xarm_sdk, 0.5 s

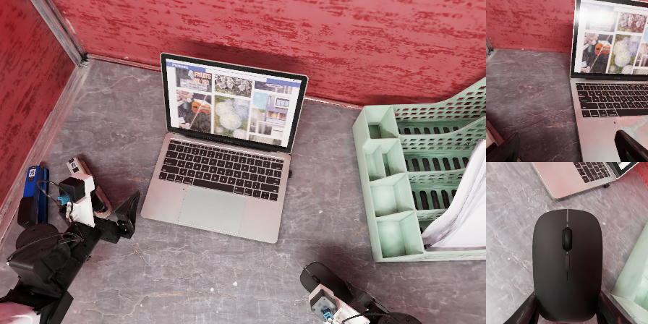R 301 -169 71, 59 37 -71, 78 -48 40, 57. L 390 301 102, 95 -8 -31, -4 -99 11, 94. Camera 242 -4 761, 38 10 -92, 23 -97 -1
right.set_servo_cartesian([301.2, -169.0, 71.2, 150.6, -35.0, 76.6])
right.set_gripper_position(516)
left.set_servo_cartesian([390.3, 301.1, 102.0, 160.7, -70.6, 15.7])
left.set_gripper_position(850)

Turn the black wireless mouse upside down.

right.set_servo_cartesian([315.3, -137.3, 110.4, 123.2, -35.9, 110.9])
right.set_gripper_position(418)
left.set_servo_cartesian([364.7, 261.1, 107.6, 138.2, -64.0, 34.7])
